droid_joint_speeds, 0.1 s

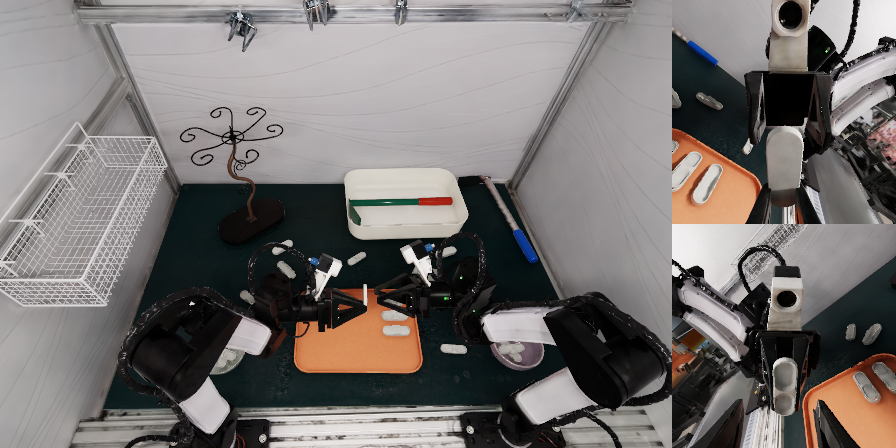R joints 25 87 24 62 -65 41, 224 -36 198, 0 100 0, 76 0 -65, 51. L joints -31 94 23 70 59 -40, 211 11 176, 0 -100 0, -76 0 65, 18. Camera -142 77 865, 65 -3 -76, -3 -100 1

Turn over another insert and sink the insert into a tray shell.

[0.10, 0.05, 0.06, 0.00, 0.11, 0.00, 0.45, 0.00, 0.00, 0.00, 0.00, 0.00, 0.00, 0.87]
